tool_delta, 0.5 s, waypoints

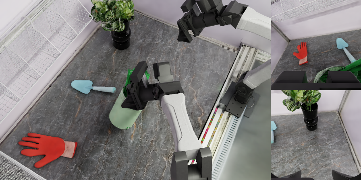R 215 864 792, -62 67 40, 55 1 83, 73. L -30 879 460, -87 46 15, 33 34 88, 9. Camera 1094, 1 86 51, 100 -1 0

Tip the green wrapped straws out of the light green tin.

R500500500 L566438482508545531491
